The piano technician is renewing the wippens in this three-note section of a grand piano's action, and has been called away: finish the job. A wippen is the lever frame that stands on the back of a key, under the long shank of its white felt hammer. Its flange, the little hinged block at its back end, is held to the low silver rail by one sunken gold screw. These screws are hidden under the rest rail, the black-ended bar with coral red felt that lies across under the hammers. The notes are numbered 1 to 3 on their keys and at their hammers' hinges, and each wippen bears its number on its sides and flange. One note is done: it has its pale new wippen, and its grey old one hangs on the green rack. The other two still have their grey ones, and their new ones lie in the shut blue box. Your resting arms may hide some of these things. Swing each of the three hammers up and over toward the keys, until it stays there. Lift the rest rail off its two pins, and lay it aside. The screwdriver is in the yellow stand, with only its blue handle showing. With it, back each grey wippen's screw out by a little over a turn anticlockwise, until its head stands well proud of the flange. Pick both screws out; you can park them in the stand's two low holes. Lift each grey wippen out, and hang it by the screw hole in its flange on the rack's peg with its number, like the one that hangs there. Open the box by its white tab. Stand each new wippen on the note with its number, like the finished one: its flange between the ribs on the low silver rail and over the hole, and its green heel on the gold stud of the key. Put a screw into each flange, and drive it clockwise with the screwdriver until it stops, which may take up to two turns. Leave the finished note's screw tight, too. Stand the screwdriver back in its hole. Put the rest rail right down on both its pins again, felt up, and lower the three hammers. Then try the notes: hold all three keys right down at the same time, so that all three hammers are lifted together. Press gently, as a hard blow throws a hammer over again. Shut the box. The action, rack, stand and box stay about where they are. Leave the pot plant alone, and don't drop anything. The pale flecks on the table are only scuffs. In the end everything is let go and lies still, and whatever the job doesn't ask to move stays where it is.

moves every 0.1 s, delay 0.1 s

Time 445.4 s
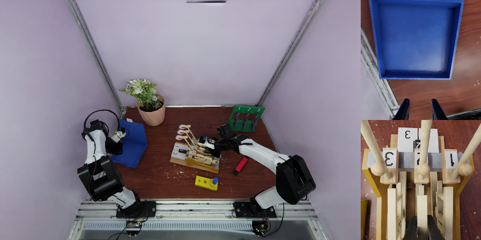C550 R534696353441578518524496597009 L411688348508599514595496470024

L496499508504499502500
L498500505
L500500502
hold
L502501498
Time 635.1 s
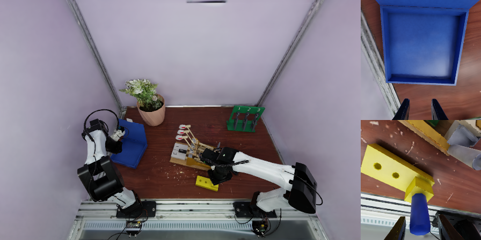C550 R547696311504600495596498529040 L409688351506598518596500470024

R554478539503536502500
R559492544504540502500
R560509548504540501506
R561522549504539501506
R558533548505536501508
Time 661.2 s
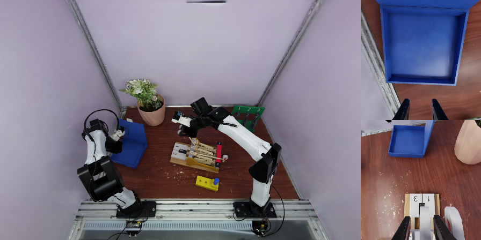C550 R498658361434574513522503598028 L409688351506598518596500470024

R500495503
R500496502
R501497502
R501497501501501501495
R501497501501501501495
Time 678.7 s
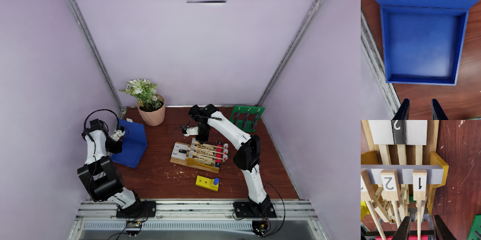C550 R530686364502600500522500597028 L409688351506598518596500470024

R501502499
hold
hold
hold
hold
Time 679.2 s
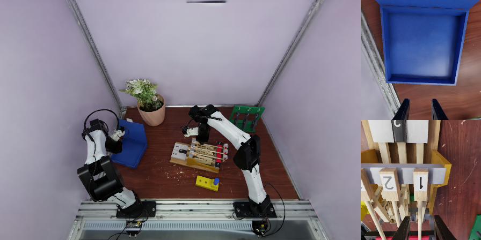C550 R531687363502600499523500597028 L409688351506598518596500470024

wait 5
R502505503502501502500
R505510507503502503500
R506514506503502503500
R502509507505501504500
R499507503504500503495
R499507500503499502495
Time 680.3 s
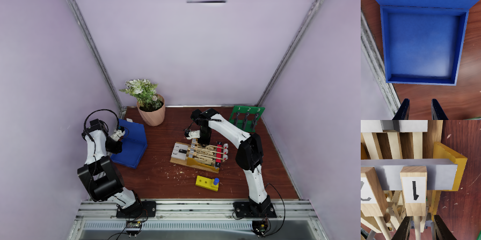C550 R535695363504600496525502597027 L409688351506598518596500470024

R498503500503499502500
R498497501503499502500
R496491503504499503500
R496489503504499503500
R497489502504499503500
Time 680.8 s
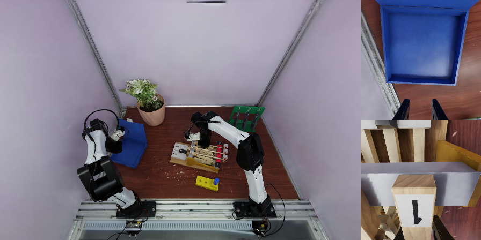C550 R535699363505600496525503597024 L409688351506598518596500470024

R497489502503499503500
R498491501502500502500
R498495501
R498498500
hold
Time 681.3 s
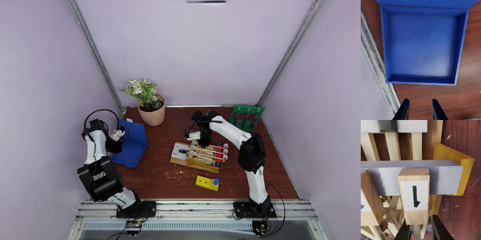C550 R535697363503600499525501597024 L409688351506598518596500470024

hold
hold
hold
hold
R501502499
R501502499
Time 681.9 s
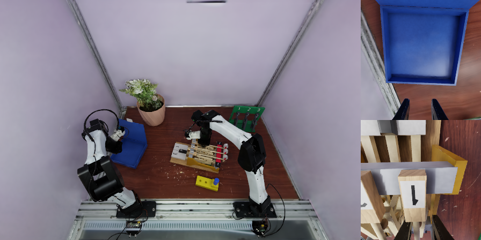C550 R534696364502600499525500597024 L409688351506598518596500470024

hold
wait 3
R498503499500499500495
R496504497500498499495
R496503497500498499494
R497503498
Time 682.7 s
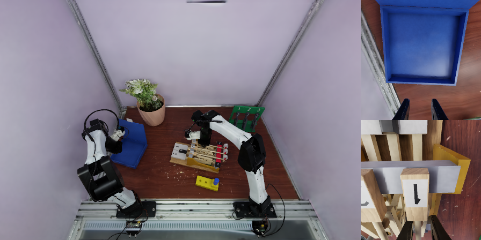C550 R534696363502600499525501597019 L409688351506598518596500470024

R497503498500499499494
R497503498
R497503498500499500495
R497503499
R498503499
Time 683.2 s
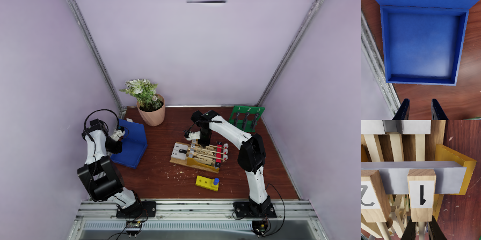C550 R534696362502600498524501597012 L409688351506598518596500470024

R498503500
R498503500
R498503500
R498503500
R498503499
R499503499
R499503499
R499502499
hold
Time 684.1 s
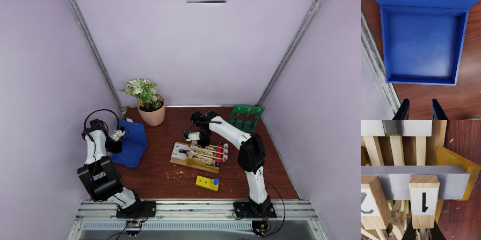C550 R533697362502600499524501597011 L409688351506598518596500470024

R501499499
R502499499
R502499499
R502499499
R502498499
R502499499
R502499499
R502499499
R501499499499500499505
R501499499499500499505
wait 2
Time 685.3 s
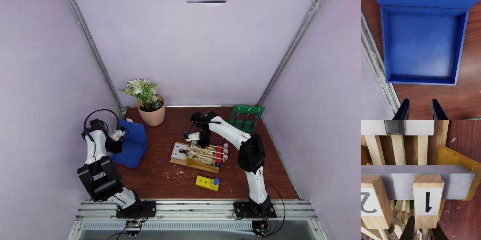C550 R533697362503600498524501597015 L409688351506598518596500470024

hold
hold
R502496498499500499508
R505492495498500498508
R504482495498500498505
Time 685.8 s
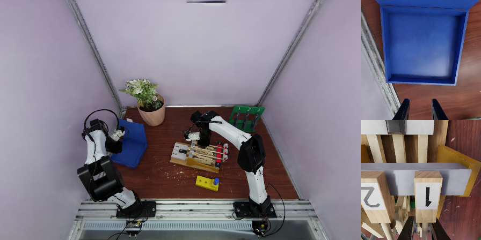C550 R534696362503600498524502597020 L409688351506598518596500470024

R503474497
R497474495501500500500
R494481491501500501500
R492493476501500500500
R488496467
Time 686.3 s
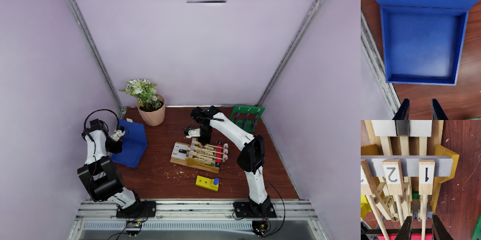C550 R533687361502600498523501597023 L409688351506598518596500470024

R488495460503501502500
R487492461505502504500
R492496473505503504500
R496503484504504503500
R497505496503504502500
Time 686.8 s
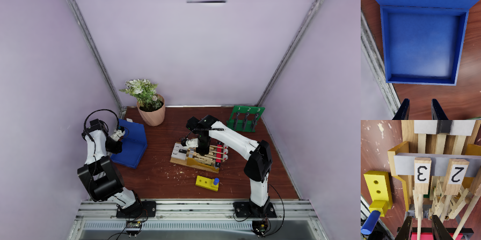C550 R530687345504600497521502598023 L409688351506598518596500470024

R498504501503503502500
R496499503503502503500
R497499502503502502500
R498499501503501502500
R498499501503501502500
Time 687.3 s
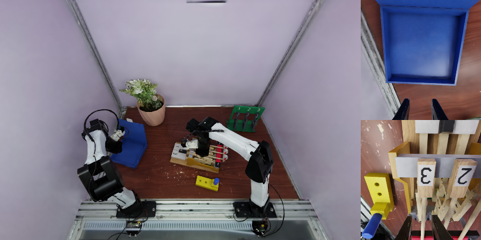C550 R530689344504600497523502597023 L409688351506598518596500470024

R499498500502501502500
R499496501
R499496501
R500498500
hold
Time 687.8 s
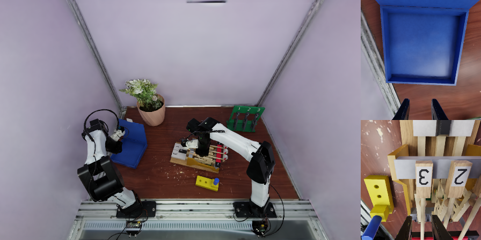C550 R529689345502600499524500597023 L409688351506598518596500470024

hold
hold
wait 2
R498504500501500500500
R496508502502500501500
R496512502
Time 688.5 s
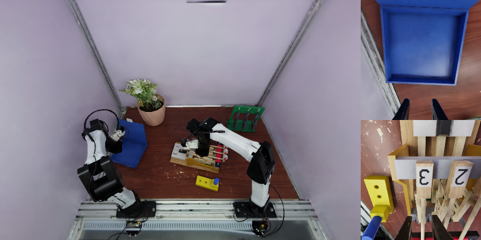C550 R529689344502600499524500597023 L409688351506598518596500470024

R496514504
R499514503501500501500
R501515501500500500500
R501509501
R500504502
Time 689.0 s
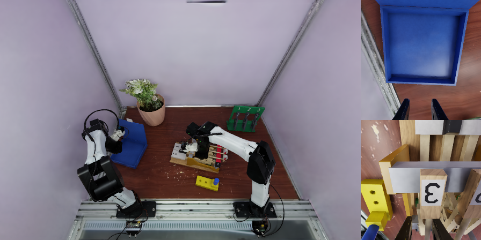C550 R529696343503600498524501597023 L409688351506598518596500470024

R499500502
hold
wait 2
R500500503501501500495
R500501504500501500495
R501501504500501500494
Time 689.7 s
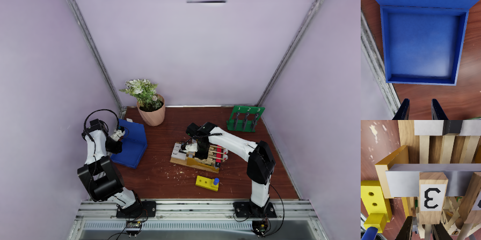C550 R529696344503600499524500597020 L409688351506598518596500470024

R501501503
R501501503500501500495
R501501503
R501501503500501500495
R501501503
